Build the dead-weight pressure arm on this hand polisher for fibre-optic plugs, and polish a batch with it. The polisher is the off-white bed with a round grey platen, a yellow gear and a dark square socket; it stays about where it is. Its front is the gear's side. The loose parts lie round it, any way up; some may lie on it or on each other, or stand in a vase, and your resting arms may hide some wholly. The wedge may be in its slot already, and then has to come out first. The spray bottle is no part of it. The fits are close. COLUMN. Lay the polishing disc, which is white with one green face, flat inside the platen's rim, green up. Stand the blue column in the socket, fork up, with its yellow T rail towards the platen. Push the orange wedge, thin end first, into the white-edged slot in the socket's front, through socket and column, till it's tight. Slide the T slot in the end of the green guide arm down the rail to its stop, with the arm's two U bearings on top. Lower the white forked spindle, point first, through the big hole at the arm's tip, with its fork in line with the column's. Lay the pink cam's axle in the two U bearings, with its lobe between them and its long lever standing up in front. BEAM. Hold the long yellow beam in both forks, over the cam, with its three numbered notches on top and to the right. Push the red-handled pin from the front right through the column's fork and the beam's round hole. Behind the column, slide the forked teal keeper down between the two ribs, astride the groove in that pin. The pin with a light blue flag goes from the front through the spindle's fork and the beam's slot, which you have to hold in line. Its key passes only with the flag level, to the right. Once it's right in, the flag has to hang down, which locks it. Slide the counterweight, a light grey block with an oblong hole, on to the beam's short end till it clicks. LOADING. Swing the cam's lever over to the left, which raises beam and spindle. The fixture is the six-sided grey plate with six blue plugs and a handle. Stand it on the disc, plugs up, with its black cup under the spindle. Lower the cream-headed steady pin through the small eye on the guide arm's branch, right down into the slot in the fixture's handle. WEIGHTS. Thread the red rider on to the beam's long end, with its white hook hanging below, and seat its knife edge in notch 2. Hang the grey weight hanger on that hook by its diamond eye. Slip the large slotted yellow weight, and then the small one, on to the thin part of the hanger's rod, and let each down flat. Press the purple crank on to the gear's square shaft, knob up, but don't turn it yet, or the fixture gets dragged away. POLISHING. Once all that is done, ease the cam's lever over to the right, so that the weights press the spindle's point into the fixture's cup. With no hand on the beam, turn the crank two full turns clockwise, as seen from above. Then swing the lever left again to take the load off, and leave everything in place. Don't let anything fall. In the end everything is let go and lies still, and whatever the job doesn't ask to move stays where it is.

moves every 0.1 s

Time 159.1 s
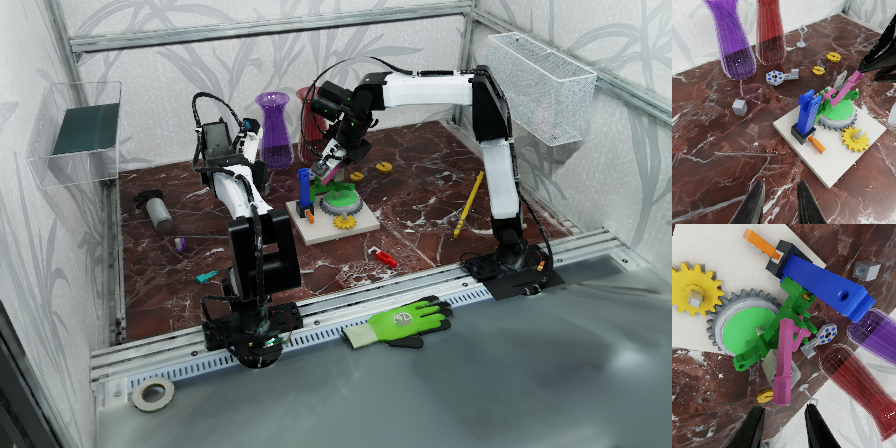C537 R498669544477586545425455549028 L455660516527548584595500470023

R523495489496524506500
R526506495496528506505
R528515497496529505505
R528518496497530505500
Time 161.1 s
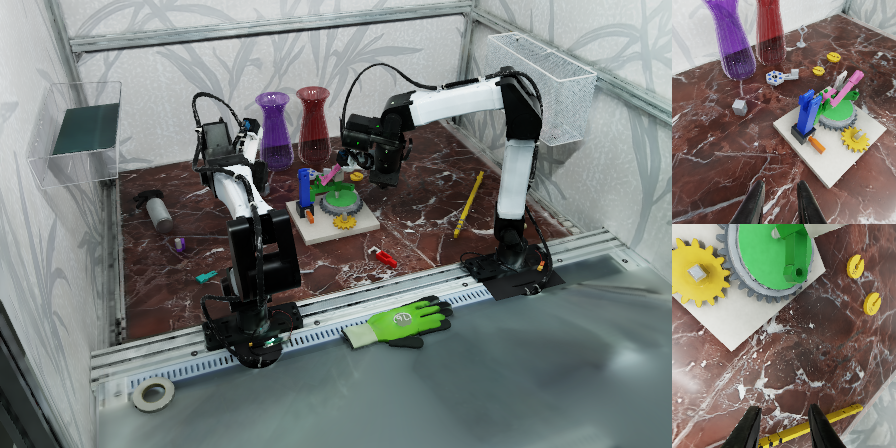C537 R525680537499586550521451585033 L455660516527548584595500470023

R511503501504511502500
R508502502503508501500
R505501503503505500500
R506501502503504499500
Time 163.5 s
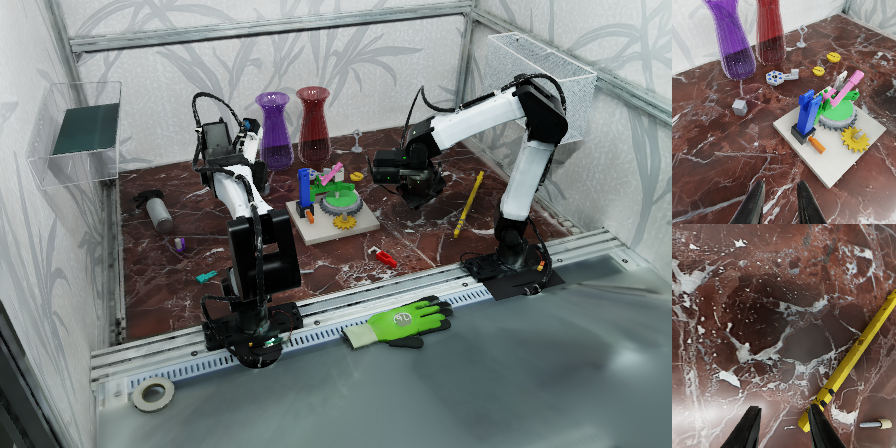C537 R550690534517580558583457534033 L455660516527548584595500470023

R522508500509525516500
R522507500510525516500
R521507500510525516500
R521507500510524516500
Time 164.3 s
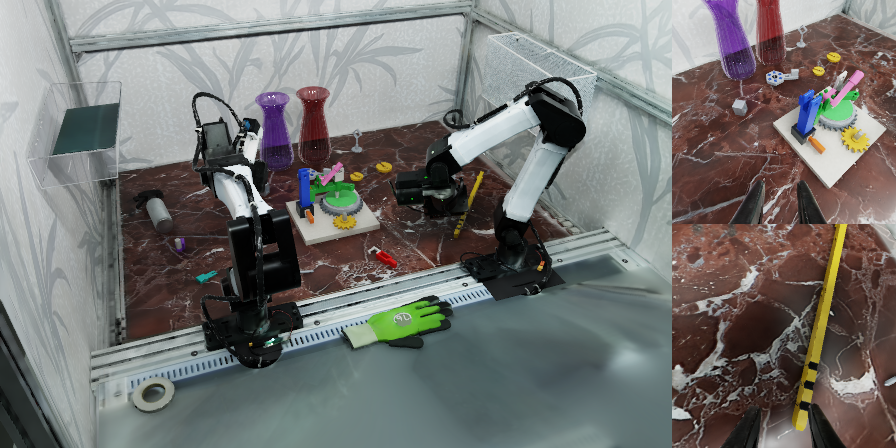C537 R567697533525574562597480485033 L455660516527548584595500470023

R521507503511521514500
R516505504510517512500
R511505506508512509500
R509506507506509507500
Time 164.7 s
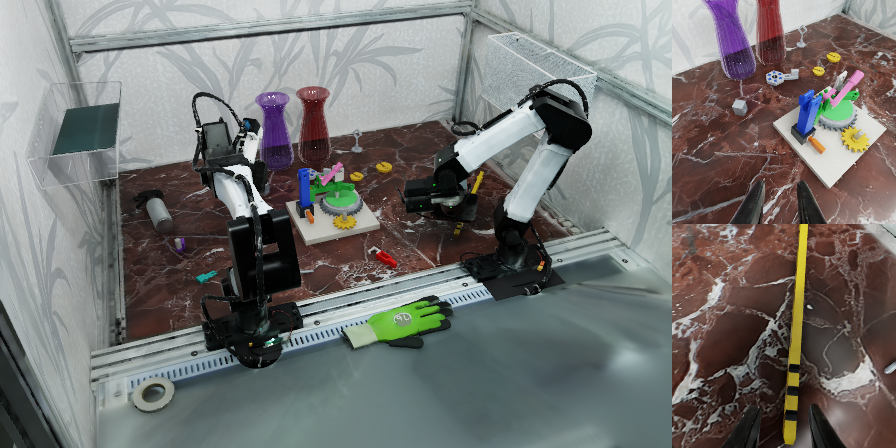C537 R573699533527572564595492469033 L455660516527548584595500470023

R507506508505507505500
R506505508504505504500
R505504508503504503500
R506504507503504502500
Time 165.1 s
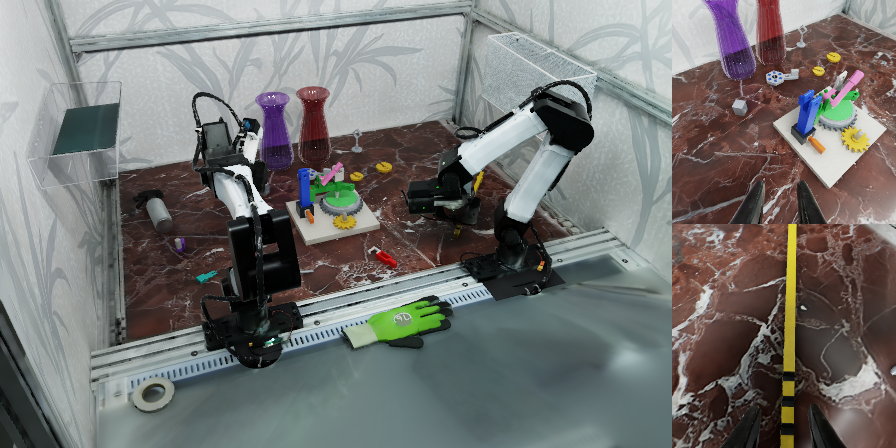C537 R575702534527571564593497464033 L455660516527548584595500470023

R506504507503504502500
R505504506503503501500
R503502505
R501500504
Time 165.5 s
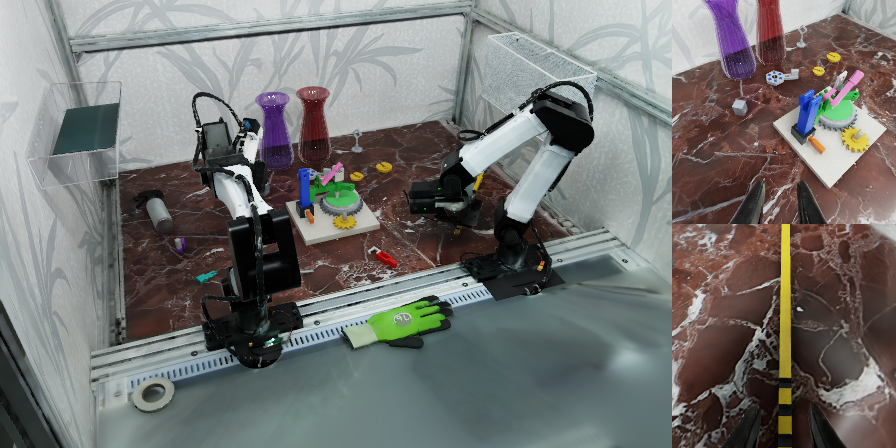C537 R576703535528571565592499462033 L455660516527548584595500470023

R501499504
R502499503
R503499503
R503499502
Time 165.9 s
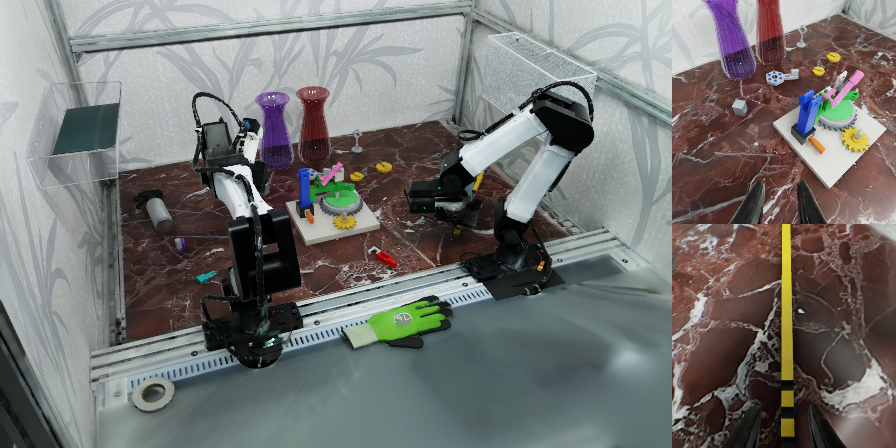C537 R576703536527571565592500461033 L455660516527548584595500470023

R502499501
hold
hold
hold
R503504504
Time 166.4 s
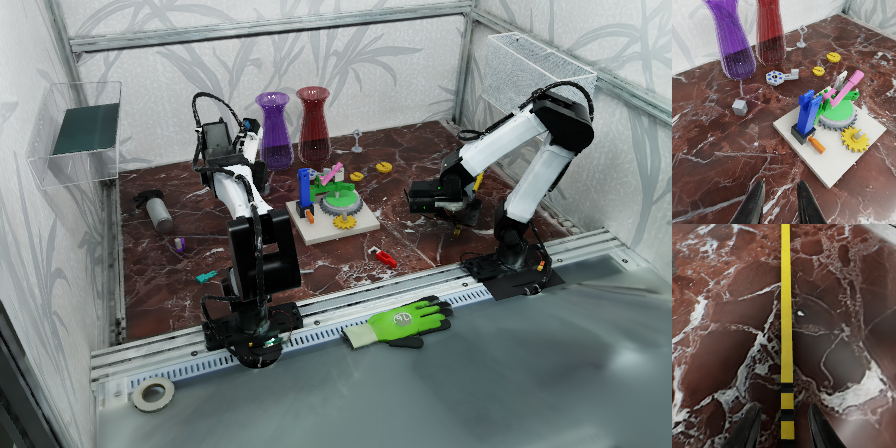C537 R576703536528570566592501460033 L455660516527548584595500470023

R504508507
R504511510
R501511511
R497508509500497501500
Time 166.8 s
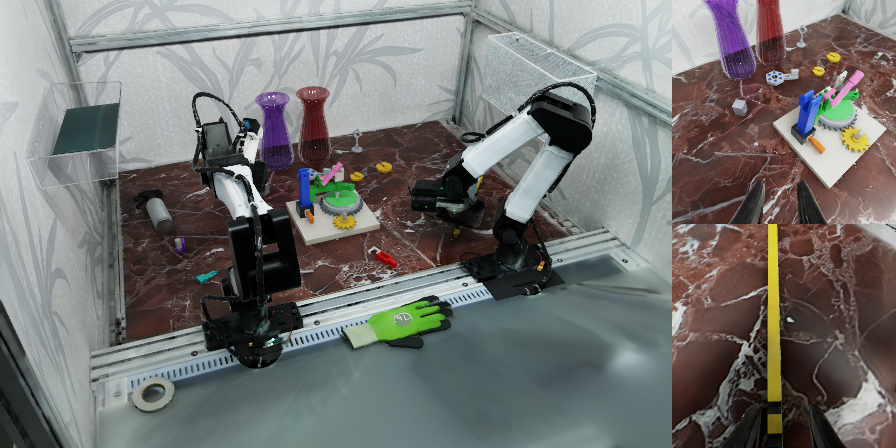C537 R579706539531570564591498458033 L455660516527548584595500470023

R495507508500496501500
R494506508500496502500
R495504506500497502500
R496504506
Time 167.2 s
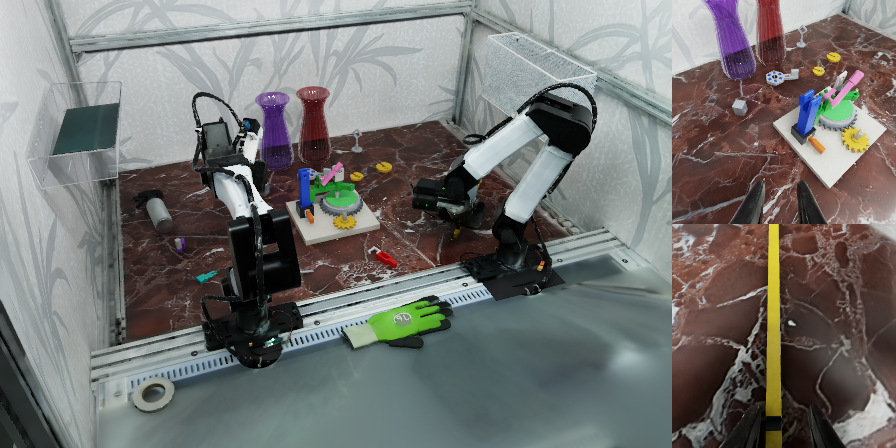C537 R580708540530570564591498459033 L455660516527548584595500470023

R495504506501497502500
R496504506
R496504506
R495504507
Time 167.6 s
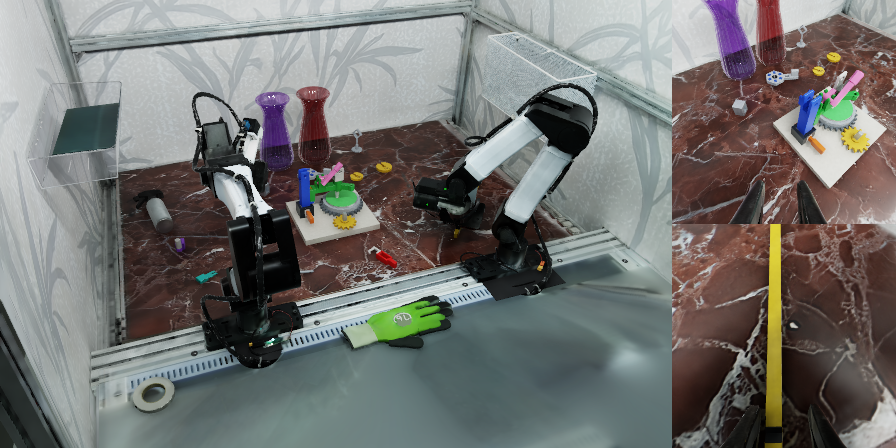C537 R580709542530570565591498460033 L455660516527548584595500470023

R496503506
R495502505
R494501503
R495500503
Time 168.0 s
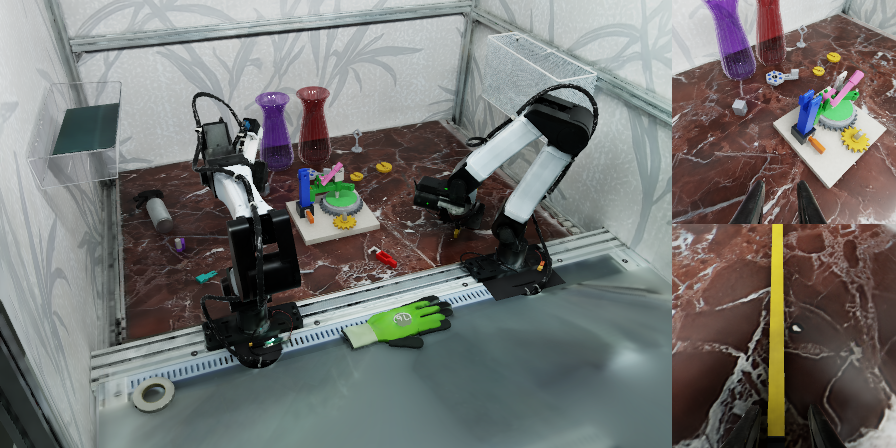C537 R580710543529570565592499460033 L455660516527547584595500470023

R496500502
R496500502
R497500501
R498500500
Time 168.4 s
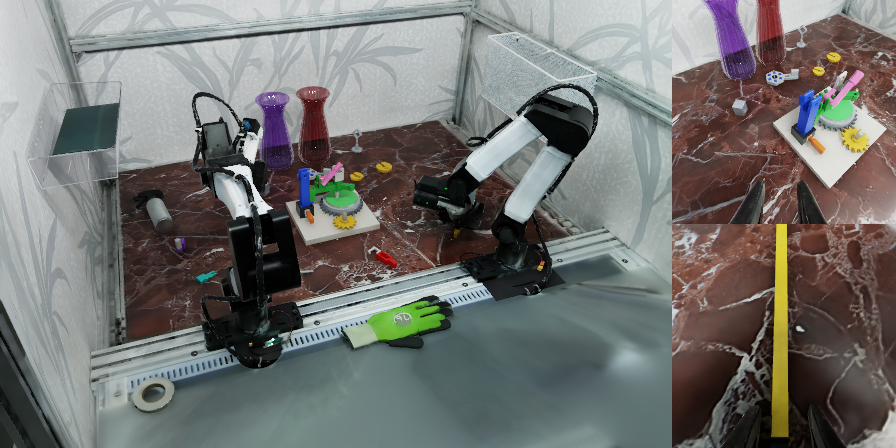C537 R580710543528570565592499461033 L455660516527547584595500470023

hold
R499500500499500500467
R500500500499500500467
R500500500499500500487
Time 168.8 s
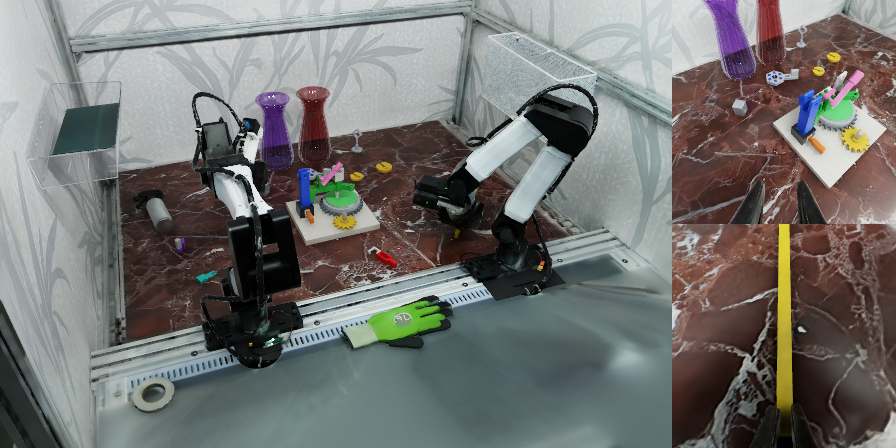C537 R580710543528570566592499461010 L455660516527547584595500470023

R499500500499500500491
R499500500499500500491
R499500499499500501491
R498500500
R498500500
hold
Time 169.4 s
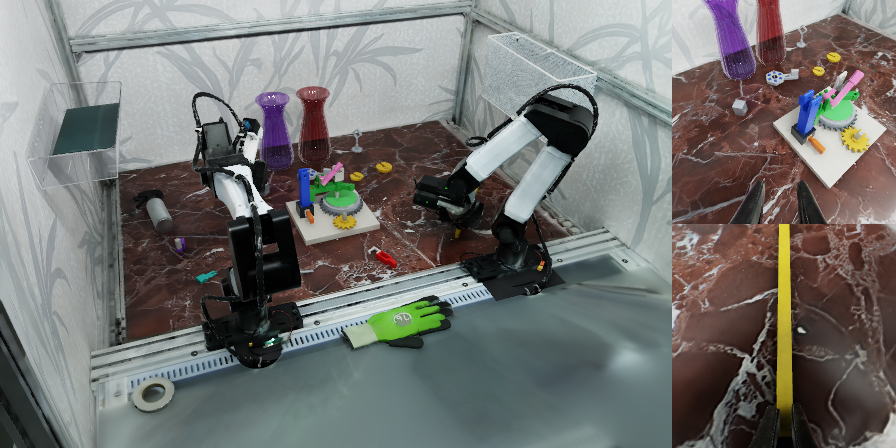C537 R580710543528570566592499461010 L455660516527547584595500470023

hold
R498500499
R498500499
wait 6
R500490499
R500478500500500500491
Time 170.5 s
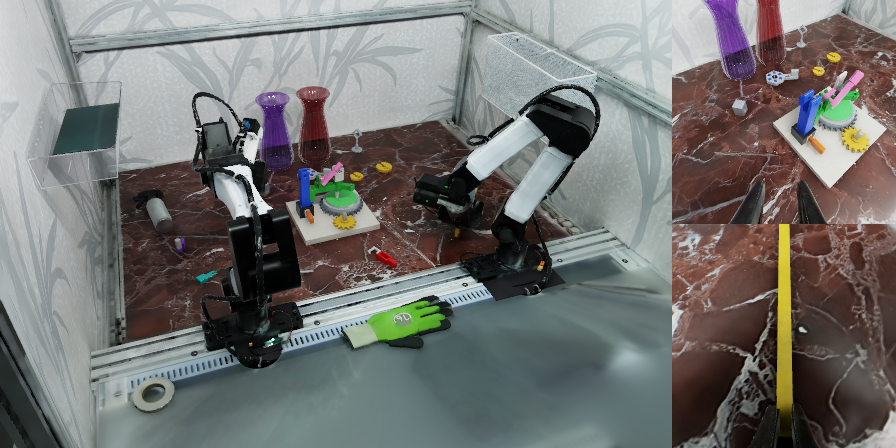C537 R579709543527571565592500461010 L455660516527547584595500470023

R501470500
R505465501502500496491
R509465501502500494491
R511465501502500493491
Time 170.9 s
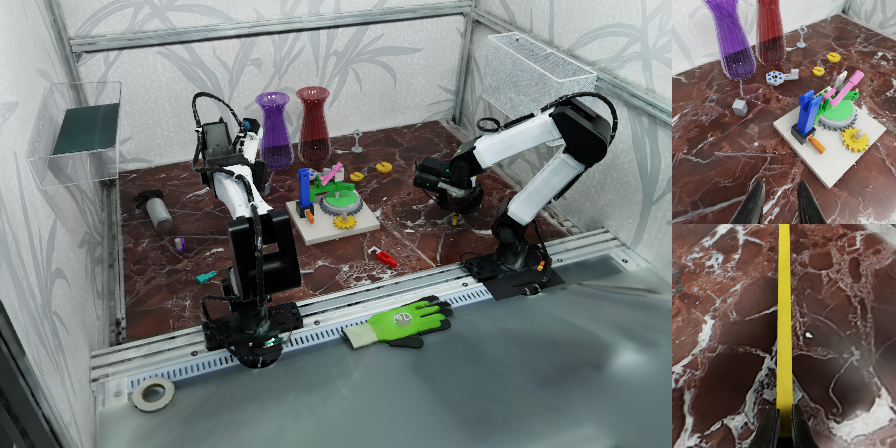C537 R577699543524574563592503462010 L455660516527547584595500470023

R511475501503500493491
R510485501503500493491
R510493502503500493491
R507494504504501495491
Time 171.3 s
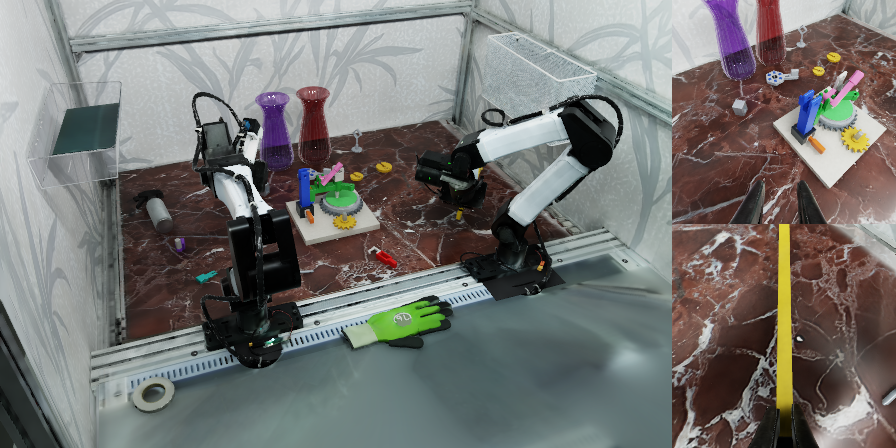C537 R578696542526574562592500462010 L455660516527547584595500470023

R505493505505501496491
R503493505505500497491
R503493506505501497491
R502494506505501498491
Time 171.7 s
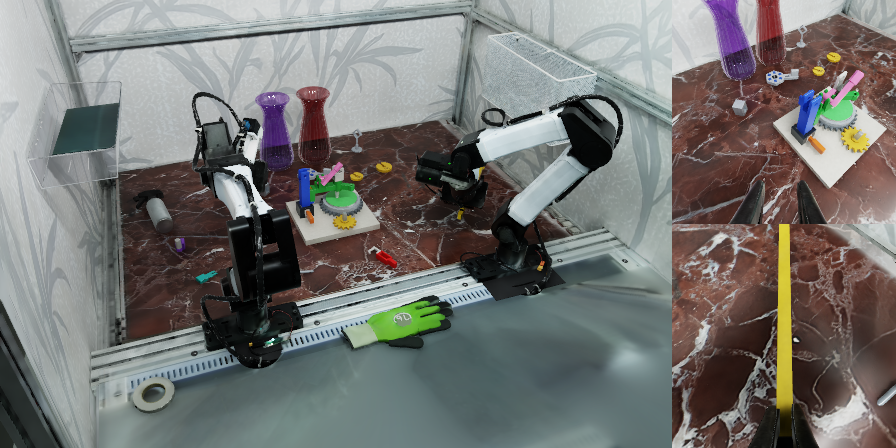C537 R579695542527573563592499461010 L455660516527547584595500470023

R502494505505500498491
R501496504503500499491
R501498502
hold
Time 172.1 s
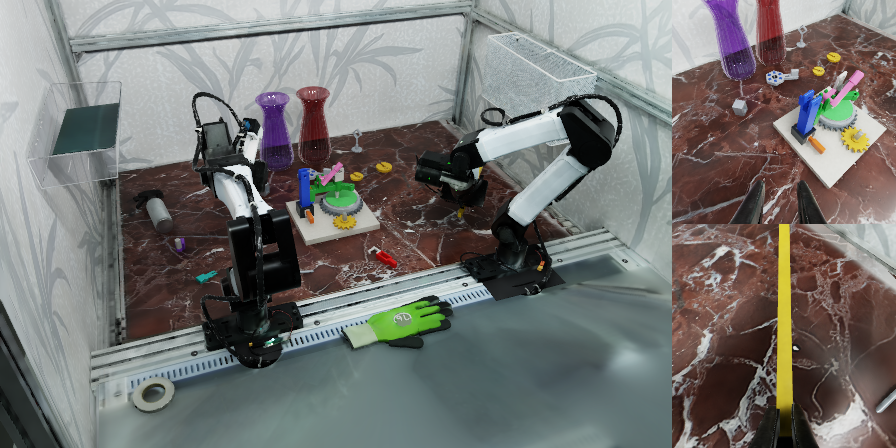C537 R580694543529571565592499461010 L455660516527547584595500470023

hold
hold
hold
R494494503495498499491 L502508499497503503514
R488488506491496497491 L504516498495506506514
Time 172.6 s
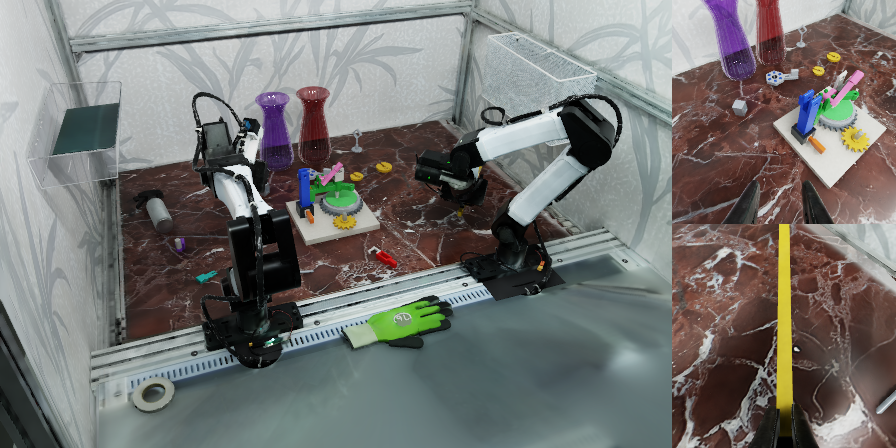C537 R579692544528571565592498461010 L455660516527548584595501469033

R479480511484492496491 L506527494491510510508
R474480511478489495491 L506535491488512513500
R473481511474485495491 L506540487486514515500
R472483509472482496491 L506540484486515516500
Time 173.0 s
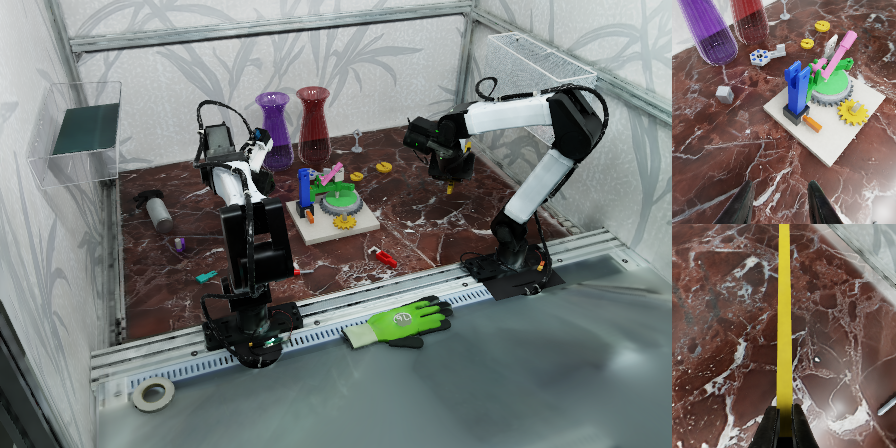C537 R571682551527578556594491468010 L458669515532559574590506457037

R481493502477484497491 L503530486489511513500
R481493501478483499491 L504529483490513513500
R481492502478483500491 L504531481489514513500
R478486509479482502491 L506535478487517513500
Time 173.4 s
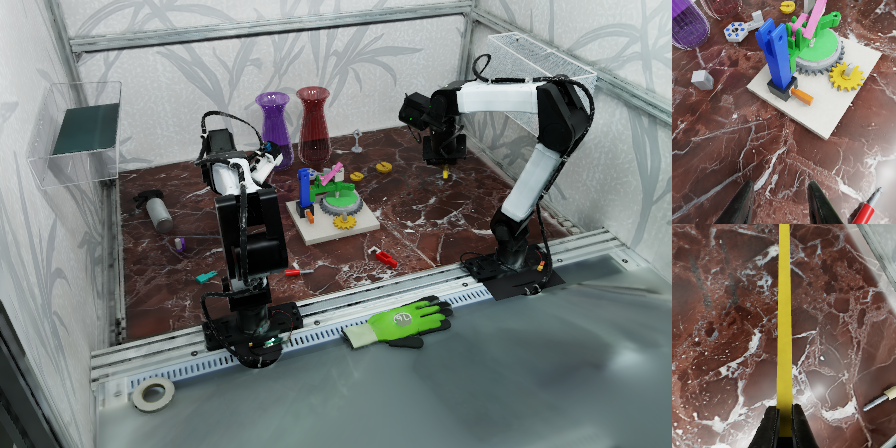C537 R566676556523586545597484482010 L459676512533569565582512444037

R475483512480481504491 L507536475486519513500
R477485510481479505491 L508535472485520513500
R477486510481479506491 L508534470485521513500
R478488509482478508491 L508532468486522512500
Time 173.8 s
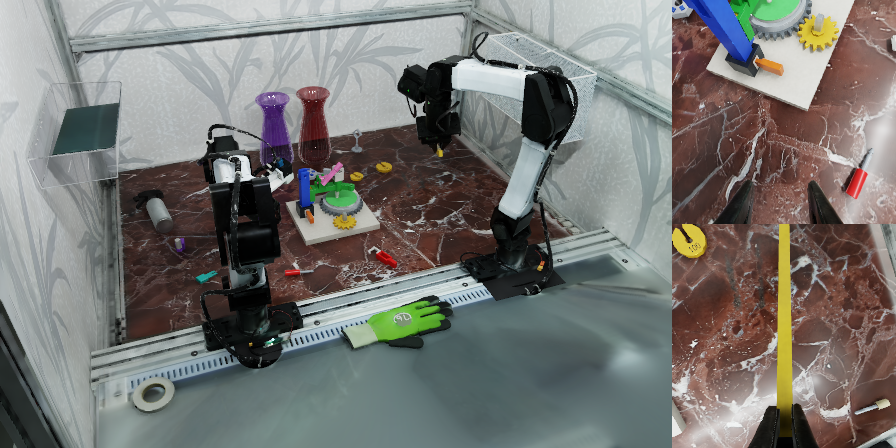C537 R561669563515592536599485499010 L462685506536579550568514428037

R477489509483477509491 L507530467486523511500
R476491508485476510491 L507529465486523509500
R475491508486475511491 L507529464485524508500
R473492509487473512491 L508527462485524507500
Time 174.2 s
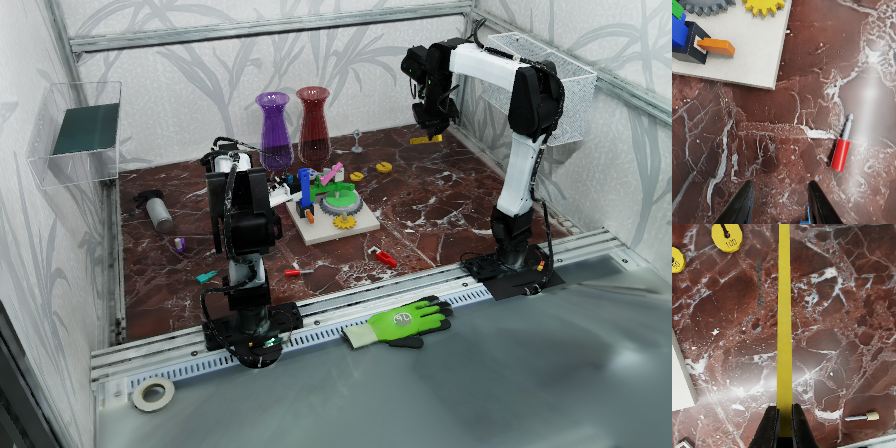C537 R557664568504596528598491518010 L463691500538586534549512414037

R472491510488472513491 L508527460485525507500
R471493509490471514491 L511531462486523505500
R471495507492472515491 L512535464486520504500
R474497502493476514491 L510531469488514503500
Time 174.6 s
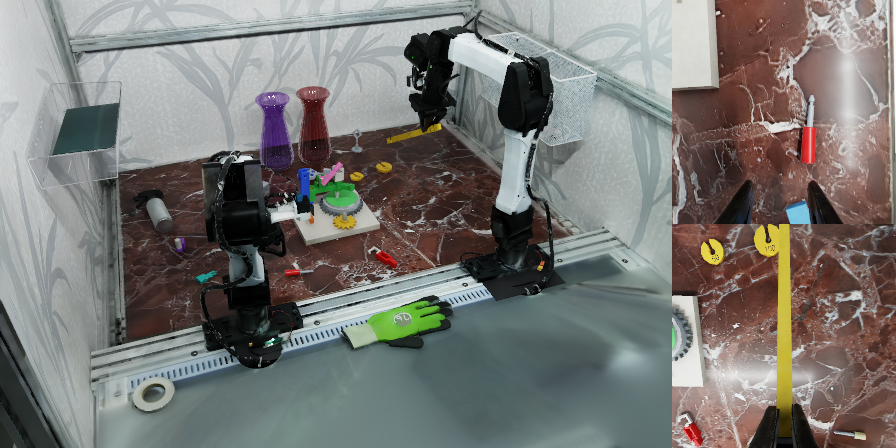C537 R553661573494597521593498537010 L466697493539590519531507405037

R472498502494476515491 L505520478491508502500
R470497504495474516491 L501511486495504502500
R473498503496479515491 L500508487495502501500
R472498503497479515491 L501508486494502501500
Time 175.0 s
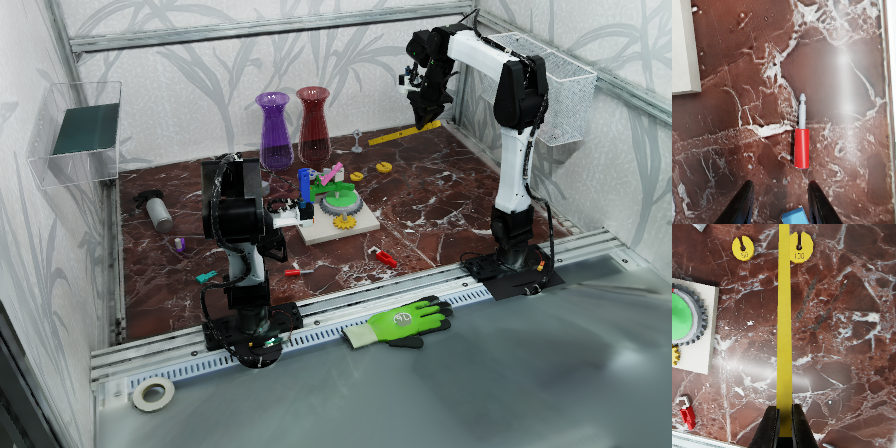C537 R550661575484597516583505556010 L467700492538591516525506403037

R472498502497480515491 L501508485493502500500
R471497503498480516491 L501508484493501500500
R474497502498485514491 L501507485494501500500
R475498501498485514491 L500504489495501500500
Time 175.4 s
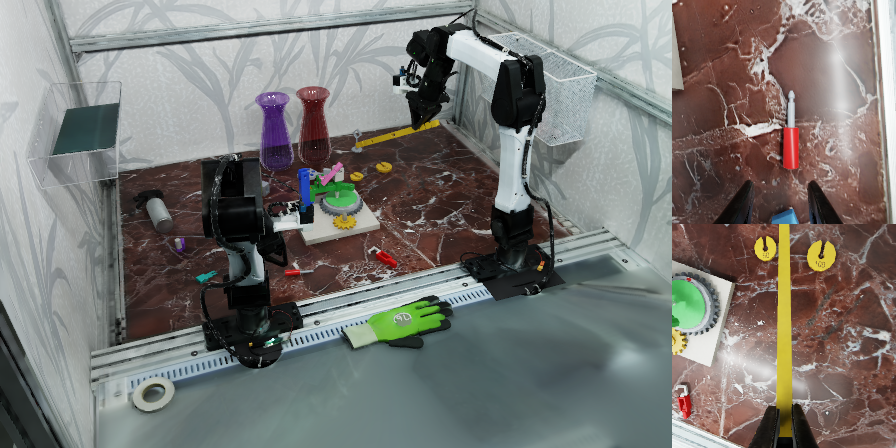C537 R547661575478597512574509566010 L467702489538592512524502403037

R473497502499485515491 L500501494
R472498502499484516491 L500500497
R471498503499483516491
R473497503499487515491
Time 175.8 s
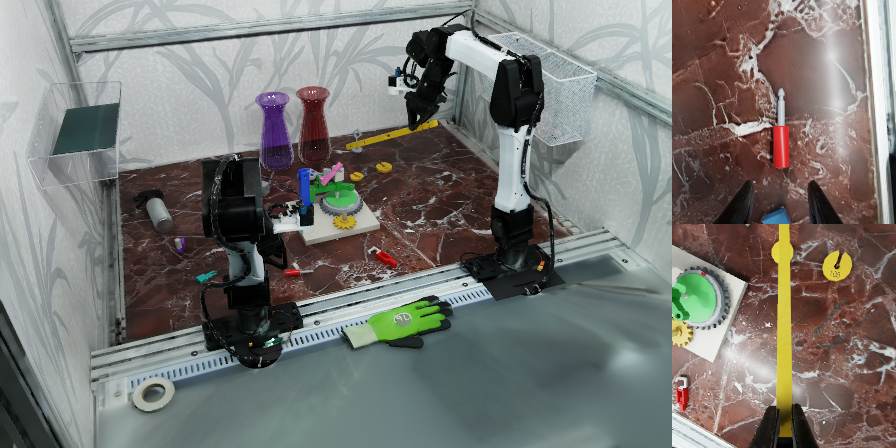C537 R545662575473596509566512574010 L467702488538592509523500403037

R476496503499490514491
R479495502499493513491
R480495502499495513491
R480495502499496512491
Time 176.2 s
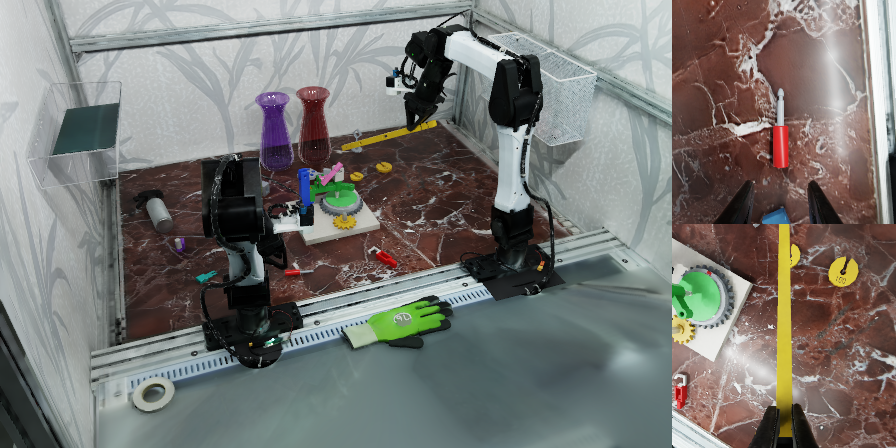C537 R544662575471595508563513577010 L467702488538592509523500403037

R481495502498496512491
R483496500498496511491
R485496499497497510491
R488496497498498508491
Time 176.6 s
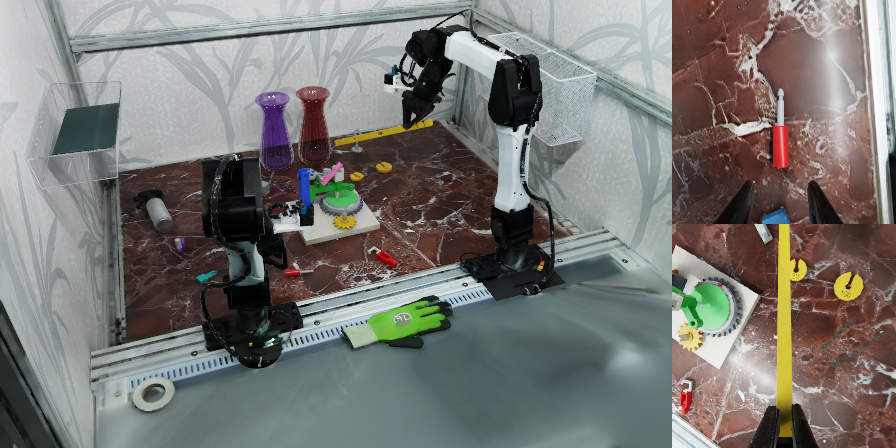C537 R541661577465593507561517578010 L467702488538592509523500403037

R491498496498498505491
R495499497498499503491
R498500497
R499500498
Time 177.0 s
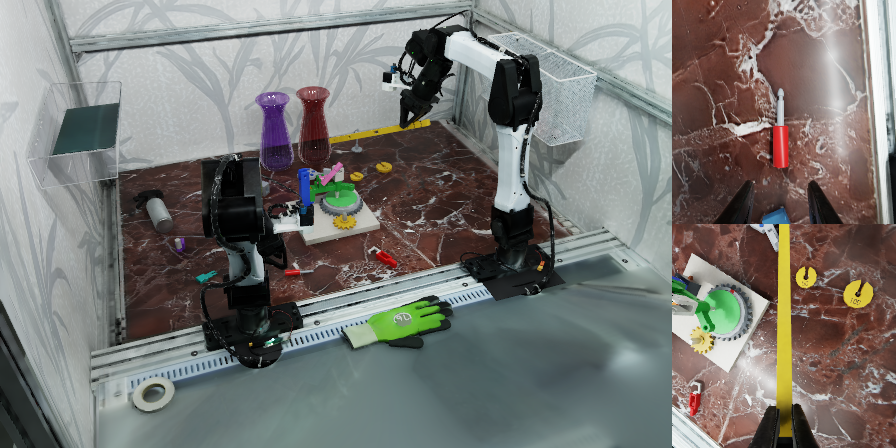C537 R539660576461592506559520578010 L467702488538592509523500403037

R501501498
hold
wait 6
R495503498501493502491
R488505498502486505491
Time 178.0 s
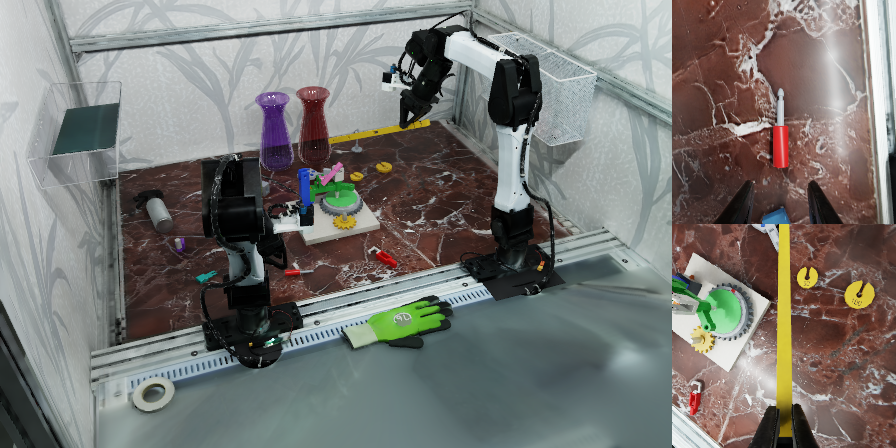C537 R539660576461592505558520579010 L467702488538592509523500403037

R481507496503479508491
R475511494504475510491
R473514492505473512491
R473514491505473513491
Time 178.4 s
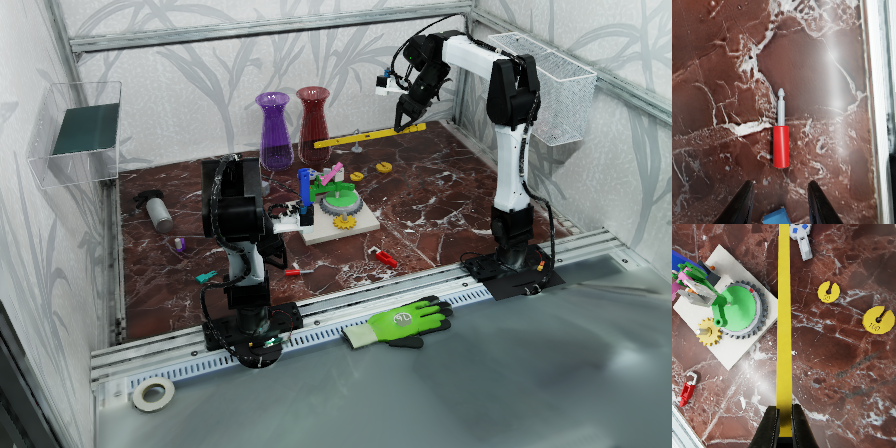C537 R534663574453588499538522590010 L467702488538592509523500403037

R472512489506473514491
R471511488507473514491
R472511486507473515491
R472511485507473515491
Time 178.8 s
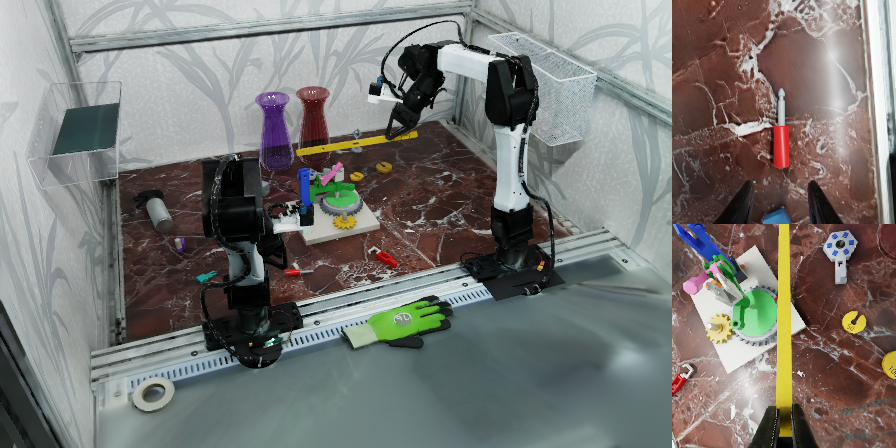C537 R528667571445583491513519597010 L467702488538592509523500403037

R473511484507473516491
R474511483507474517491
R477509484507477516491
R479507485506479515491
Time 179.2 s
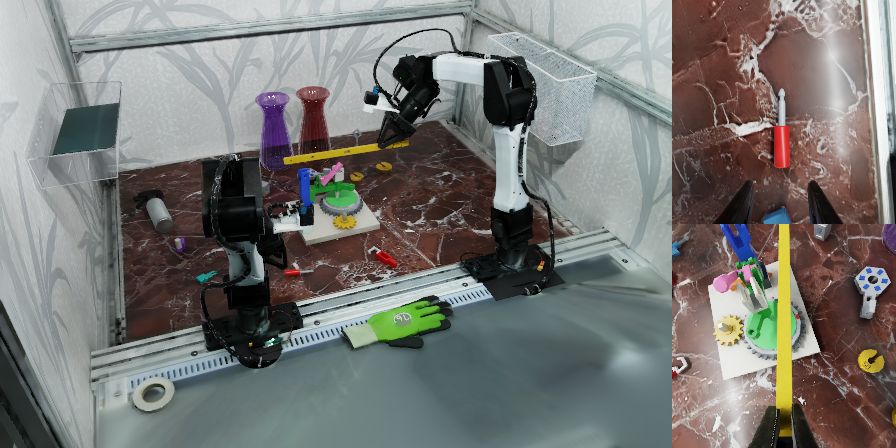C537 R523670567438577484489512599010 L467702488538592509523500403037

R482504487505483513491
R485503488503486512491
R488504488502488510491
R489504489501490509491
